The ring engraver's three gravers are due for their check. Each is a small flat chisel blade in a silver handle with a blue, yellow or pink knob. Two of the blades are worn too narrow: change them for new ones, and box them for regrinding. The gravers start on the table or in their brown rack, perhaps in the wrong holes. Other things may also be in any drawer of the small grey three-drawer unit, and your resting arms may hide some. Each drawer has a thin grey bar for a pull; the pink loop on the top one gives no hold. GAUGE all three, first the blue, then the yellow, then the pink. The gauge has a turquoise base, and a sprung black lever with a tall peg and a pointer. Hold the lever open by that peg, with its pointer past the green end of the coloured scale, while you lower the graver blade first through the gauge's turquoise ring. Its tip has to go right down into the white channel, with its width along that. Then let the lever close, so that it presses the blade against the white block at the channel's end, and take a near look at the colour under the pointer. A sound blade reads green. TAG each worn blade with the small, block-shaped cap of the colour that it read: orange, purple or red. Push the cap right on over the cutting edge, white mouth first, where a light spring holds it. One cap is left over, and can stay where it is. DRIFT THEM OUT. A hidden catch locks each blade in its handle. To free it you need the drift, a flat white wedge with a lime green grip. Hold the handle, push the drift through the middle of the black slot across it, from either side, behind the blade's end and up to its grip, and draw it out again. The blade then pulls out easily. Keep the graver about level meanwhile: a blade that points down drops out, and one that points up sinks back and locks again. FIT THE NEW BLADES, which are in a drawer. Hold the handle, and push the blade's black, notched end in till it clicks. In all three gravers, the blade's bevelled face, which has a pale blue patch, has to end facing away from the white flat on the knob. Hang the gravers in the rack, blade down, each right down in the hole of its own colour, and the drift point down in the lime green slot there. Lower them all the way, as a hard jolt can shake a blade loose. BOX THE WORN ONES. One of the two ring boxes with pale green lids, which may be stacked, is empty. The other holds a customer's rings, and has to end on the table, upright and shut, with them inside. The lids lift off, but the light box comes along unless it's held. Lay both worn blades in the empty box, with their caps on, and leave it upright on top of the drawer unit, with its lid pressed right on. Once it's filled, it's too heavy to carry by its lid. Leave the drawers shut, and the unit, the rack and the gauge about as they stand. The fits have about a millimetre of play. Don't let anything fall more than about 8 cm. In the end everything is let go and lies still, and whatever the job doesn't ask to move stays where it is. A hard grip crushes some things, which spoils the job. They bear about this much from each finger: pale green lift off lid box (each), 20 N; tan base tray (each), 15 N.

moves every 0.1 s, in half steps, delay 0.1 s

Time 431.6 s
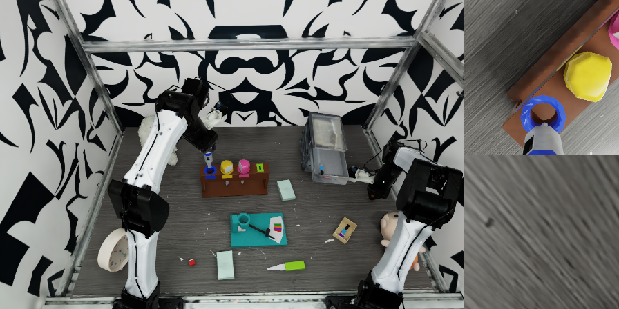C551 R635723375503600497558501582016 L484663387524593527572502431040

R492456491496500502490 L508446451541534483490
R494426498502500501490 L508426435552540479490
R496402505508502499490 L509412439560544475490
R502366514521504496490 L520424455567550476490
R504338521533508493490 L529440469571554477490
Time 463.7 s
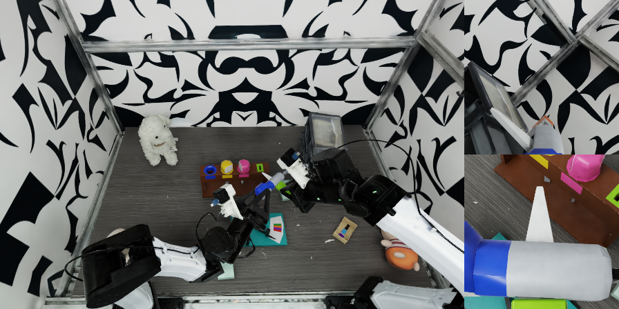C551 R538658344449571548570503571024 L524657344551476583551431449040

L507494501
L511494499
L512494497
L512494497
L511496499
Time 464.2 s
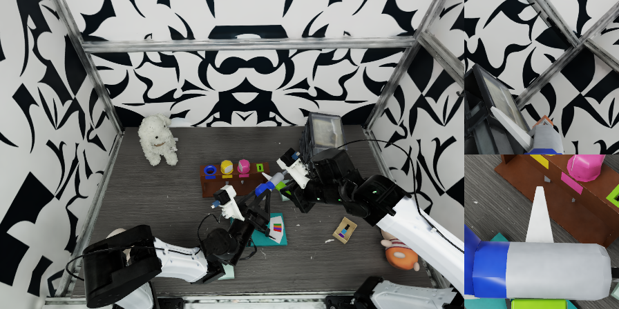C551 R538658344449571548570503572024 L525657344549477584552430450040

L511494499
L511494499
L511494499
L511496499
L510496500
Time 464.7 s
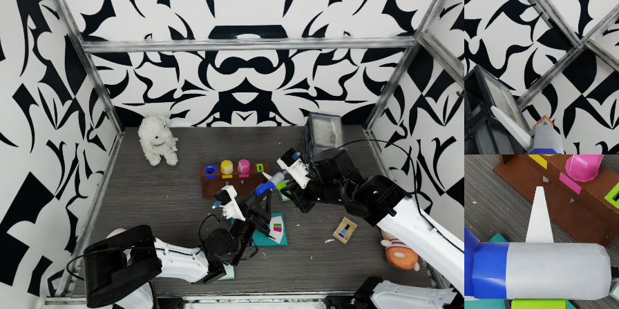C551 R538657344449571548570502571024 L525657344548477585553430451040

L507498498
L507498498
R496500499 L505498496
R496498499 L505498496
R496498499 L504498498
R496498499 L504498498
R496498499 L504498498
R496498499 L504498498
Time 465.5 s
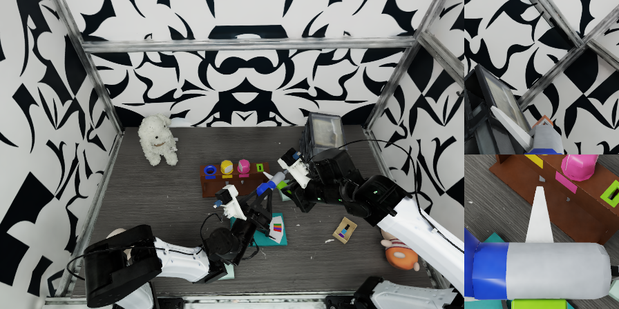C551 R539658344450571549571501571024 L526657344548477585553430451040

L502498497
L502498497
L502498497
L502498497
L502498497
L502498497
L500498500
L496498505503500500490
L492498507
L490498510504498501490
L490498510
L490498510
L491498508
L489498507
L488498509
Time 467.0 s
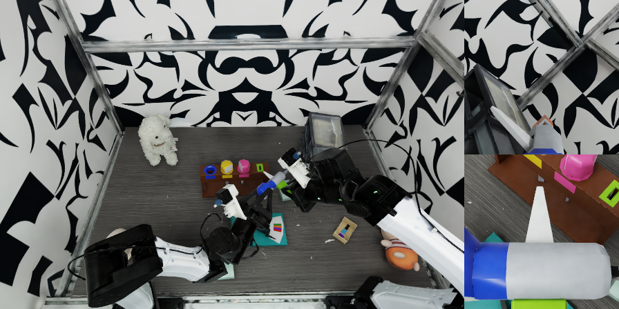C551 R539658345450571549571501570024 L526657344548477584553431451040

L486496512
L486498512503496502490
L484500511503494502490
R501504496 L484502511502494504490
R501504496 L481502511500492503490
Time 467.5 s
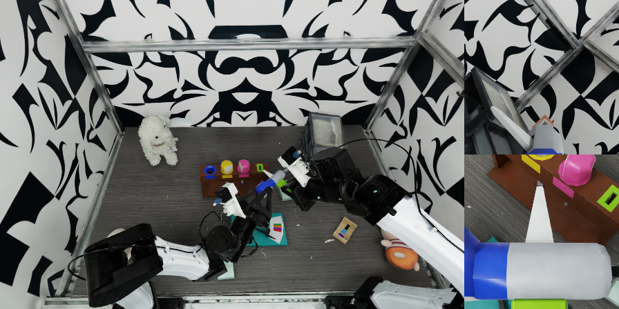C551 R539657345449570550571501570024 L525656345549476584553431450040

R502504494 L480504512500492503490
R502504494 L479504514500492503490
R502504494 L476504514500492503490
R502504494 L474504518500492503490
R502506494 L471506518499490502490
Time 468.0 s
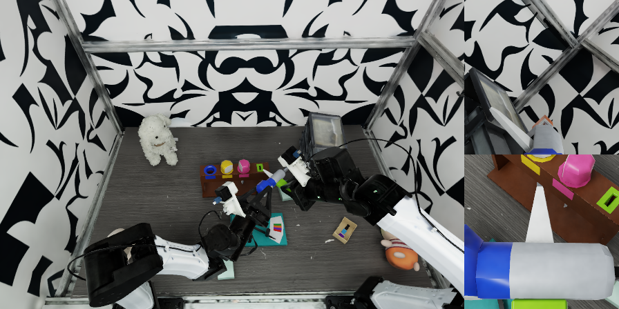C551 R539657346449570550571501570024 L525656346550475583552432448040

R502506494 L470506519499490502490
R501506493 L467506520499490502490
R501506493 L464506520499490502490
R501506493 L463506522497488500490
R501506493 L462506523497488500490
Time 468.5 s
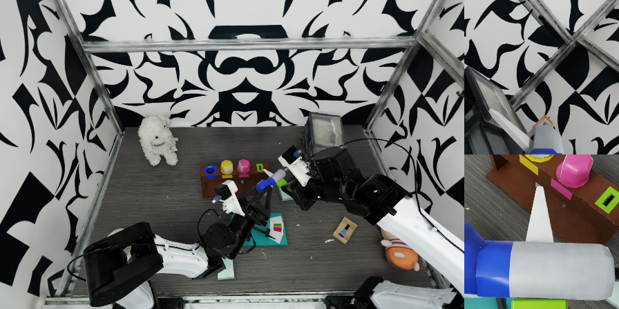C551 R539657346449570550571501570024 L525656346552475581551433446040

R501506493 L456506527496486499490
R501504493 L454506530496486499490
R501506493 L452506529494484498490
R501504493 L450506532493482499490
R501504493 L446506537493480499490
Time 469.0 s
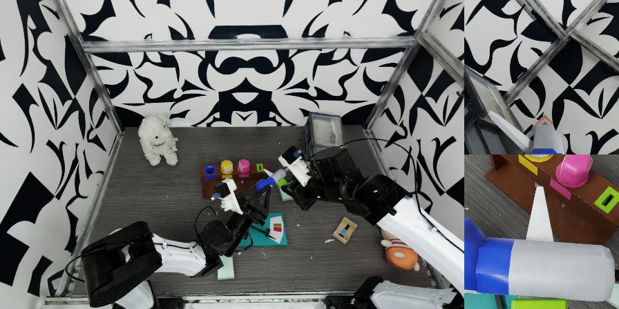C551 R539657346450570551572501570024 L525656347556474579549434443040

R501504493 L445506538493478499490
R501504493 L441506540492476497490
R499504494 L438506543492474497490
R499504494 L436506544492474497490
R499504494 L433506547492472497490
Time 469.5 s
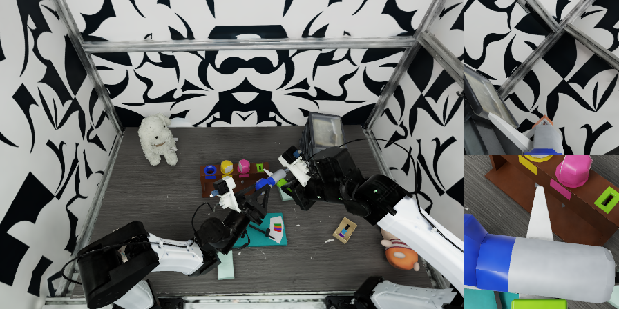C551 R539657346450570551572501570023 L525656347560474576547435441040

R499504494 L431506550491470495490
R499504494 L432506548491468495490
R499504494 L429504549491468495490
R501504496 L427504552491468495490
R500502497 L425504551491466495490
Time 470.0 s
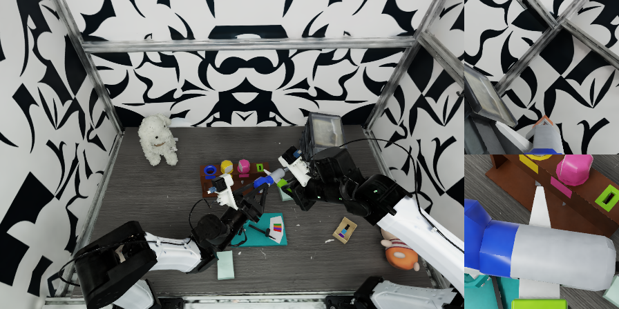C551 R539657346450570550571501570023 L524656349562475574545434440040

L425504551492466497490
L426502549494464495490
L426502549494464495490
L428502548494464495490
L428502548492462494490
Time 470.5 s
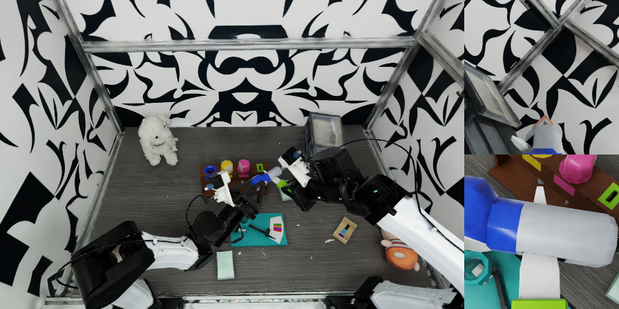C551 R539657345449571549571502570023 L522656350563475574545434440040

L429502546492462494490
L429502546492460494490
L430502544494460495490
L430500544494462495490
L434500540494462495490
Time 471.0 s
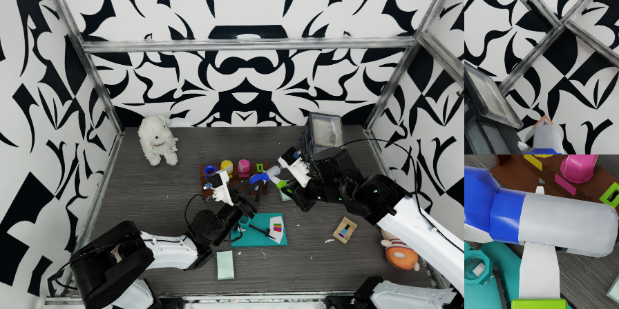C551 R539657345449571549571502571024 L520656352561476575546434441040

R502500504 L448500531494468495490
R507500508504504498490 L465500519496476495490
R507496513507506498490 L479502511497486498490
R508490522510508500490 L489508507497490500490
R508490522510508500490 L495510504
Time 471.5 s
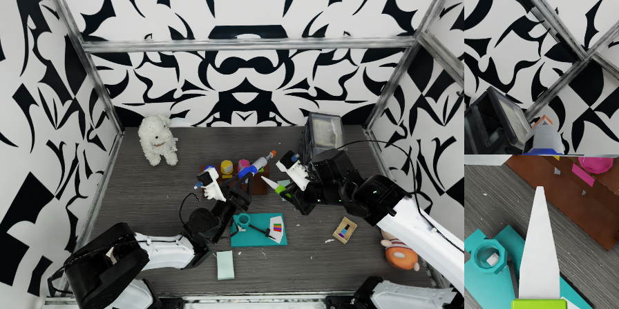C551 R538658342448573544568505573024 L513655356549475583552432449040

R507490521510508500490 L500508500
R504490518509506502490 L504508498
R503492512507504501490 L505508496
R501492508 L505508496
R502496504 L507506498
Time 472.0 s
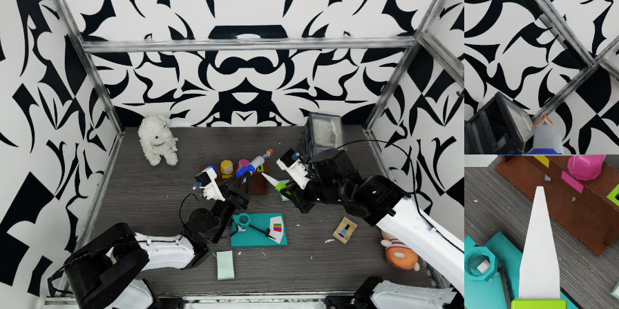C551 R538658344449571548570502572024 L512655357547476585553431451040

L507504498
L506504499
L504504501
L504504501
L504502501
L504504498
L503502500
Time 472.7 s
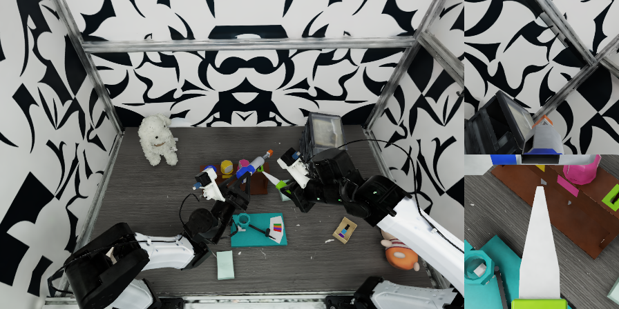C551 R538657345449571549570501571024 L512656357547476585554432451040

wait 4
R505502494497500500490
R507504488494502501490
R515506481485508506490 L498502496
R520510475473514512490 L495502494
R519512482452530523490 L484502482
R513514490434542530490 L476504472
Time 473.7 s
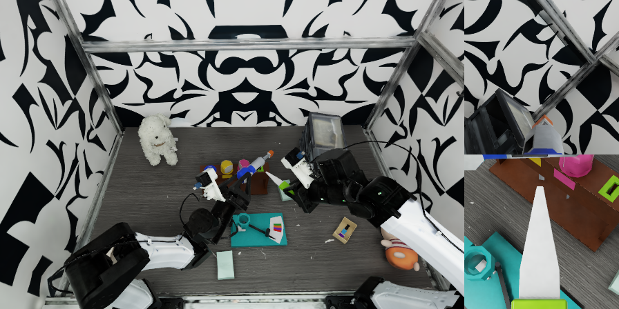C551 R541657344449572548574507567024 L512656357548477585554432451040

R507510501423552537490 L468496463
R498500509419556539490 L463486463
R498498509418560540490 L466484471
R496498505415562541490 L472488481501498496490
R498500503414564539490 L482494491
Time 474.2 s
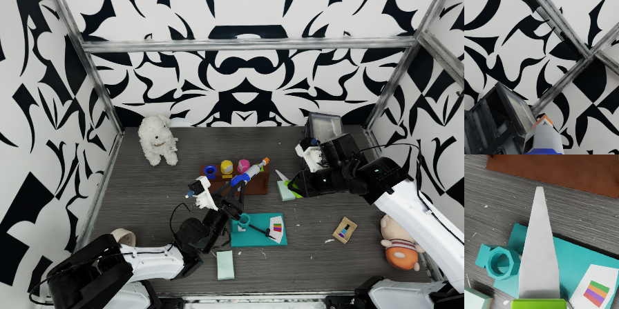C551 R544659348449579535586543529024 L508656350549476584553432449040

R498500503412566538490 L488498496
R496498505411568537490 L492500497
R496496505411568537490 L492498497
R495496506409570536490 L491496498
R495498506407570534490 L491496498
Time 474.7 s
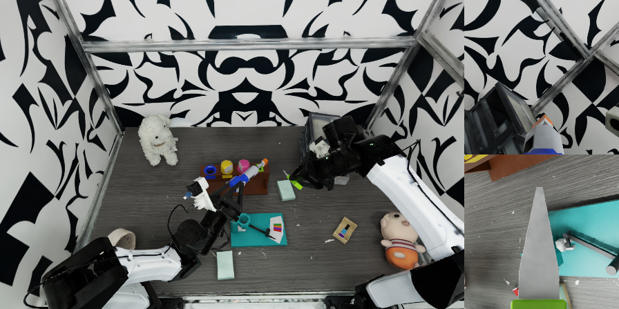C551 R546659354444580520574559468023 L507656350549476584553432450040

R493498512407570534490 L494496498
R490500520407572534490 L496498499
R478510541407570532490 L494500501
R466522560405570530490 L496500502
R455534577412562528490
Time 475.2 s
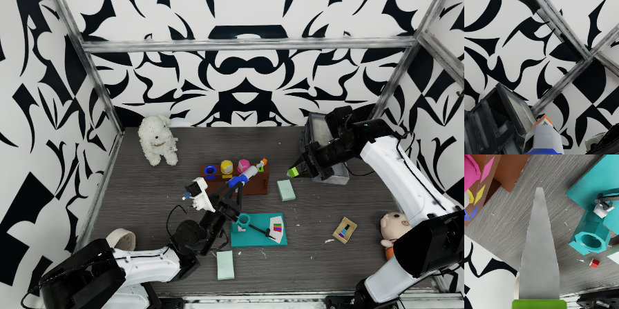C551 R546660363436576508537540416023 L506656349549476584553432450040

R453542580418556525490
R460530565437542519490
R468518548453530514490
R479504524469518511490
R485498509478512508490
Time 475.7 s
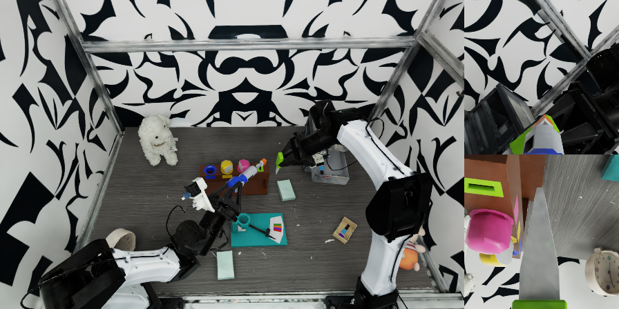C551 R540669379430572501508509401024 L506656349549476584553431450040

R488500499482506506490
R491502495484504505490
R491502495486502505490
R492502494486502505490
R492504494486502505490
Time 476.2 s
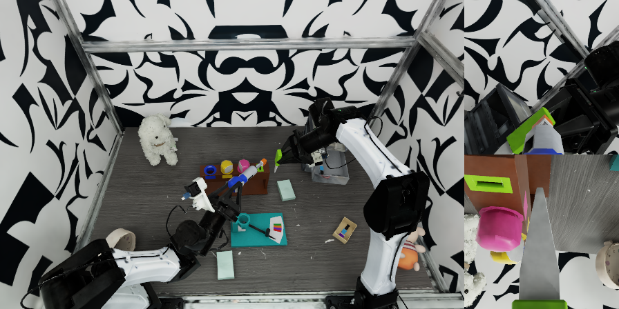C551 R540668380429571501504506400024 L506656349549476584553431450040

R492504494486500505490
R493504492489500504490
R496504492490500503490
R499500492493500502490
R499502494
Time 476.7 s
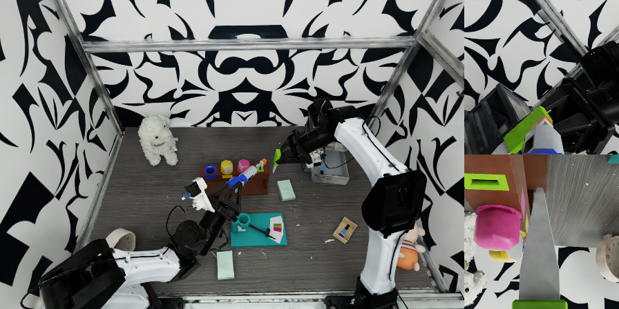C551 R539669380428569499504502400024 L506656349549476584553431450040

hold
hold
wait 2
R492498507
R485494513498502499490
R463488532
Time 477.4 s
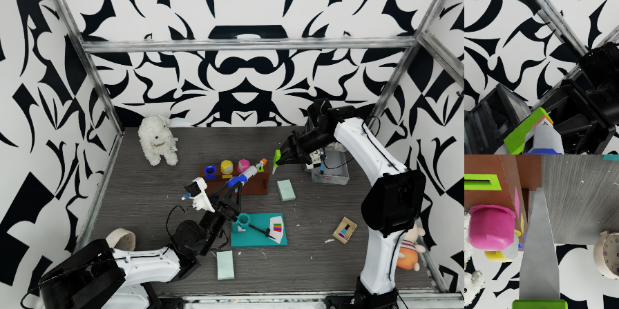C551 R538669380427569498504500400024 L506656349549476584553431450040

R449482546500500500490
R443492544501496498490
R450504535
R472522516495498494490
R487532507492500491490
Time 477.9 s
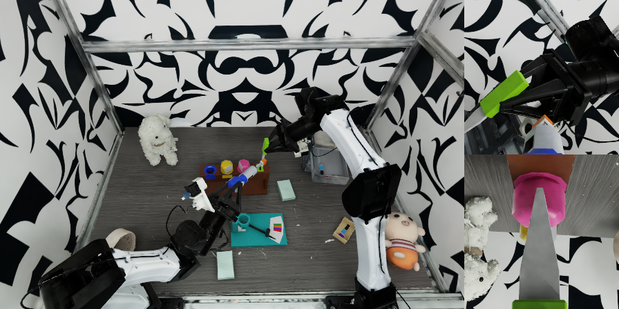C551 R529667391426567499504503400024 L506656349549476584553431450040

R494530501493500492490
R496524502496500492490
R497514500499500494490
R497508500
R496506499
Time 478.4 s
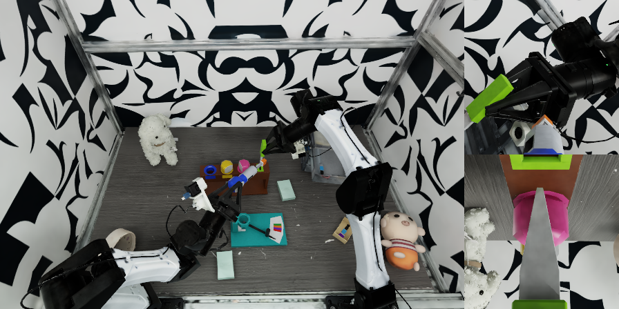C551 R529670392427568496504498400024 L506656349549476584553431450040

R496506499
R497506498
R497506498
R498504499
hold
hold
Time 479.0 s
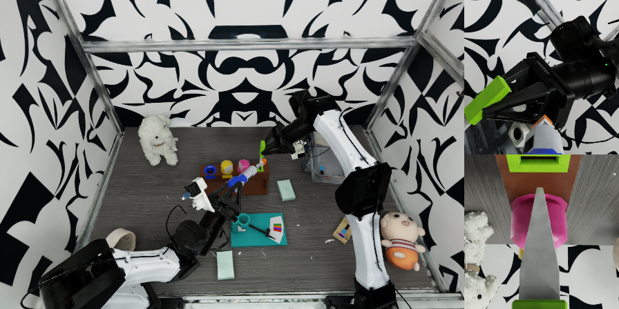C551 R528671391428570496505498400024 L506656349549476584553431450040

hold
hold
hold
R501504498503500500490
R501508498504500498490
R501500498506500499490
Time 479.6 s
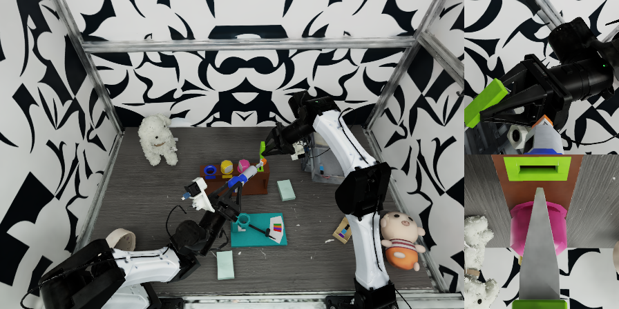C551 R528674391429571495504497400024 L506656349549476584553431450040

R499478502512500501490
R499470502512500501490
R500470500510500503490
R500472500509500502490
R500474500508500503490
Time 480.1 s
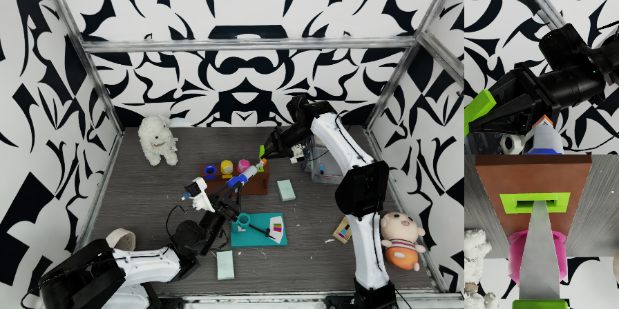C551 R528677391430572494504496400024 L506656349549476584553431450040

R500476500506500502490
R500478500506500502490
R500482500
R500486500
R499488502504500501490
R498488503
R498488506507500501490
